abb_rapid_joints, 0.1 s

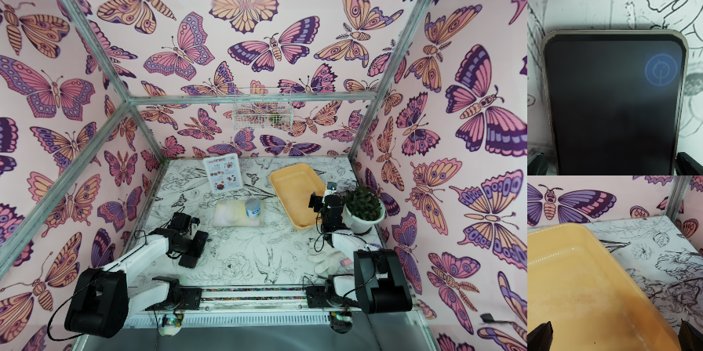R joints 3 74 24 27 12 4, 374 -322 136, 91 -17 -37, -18 -98 1, 91. L joints -8 68 27 -38 0 6, 191 271 14, 20 -5 -98, -24 -97 0, 91. Camera -120 -51 891, 63 1 -77, -1 -100 -2
T_ROB_R: MoveAbsJ [2.6,74.1,24.4,27.5,12.4,4.4], vmax, fine, tool0;
T_ROB_R: g_MoveTo 91.4;
T_ROB_L: MoveAbsJ [-8.2,67.8,27.2,-38.0,0.1,5.6], vmax, fine, tool0;
T_ROB_L: g_MoveTo 91.4;

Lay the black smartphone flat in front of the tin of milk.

T_ROB_L: MoveAbsJ [-8.3,67.9,27.2,-38.0,0.0,5.6], vmax, fine, tool0;
T_ROB_L: g_MoveTo 86.8;
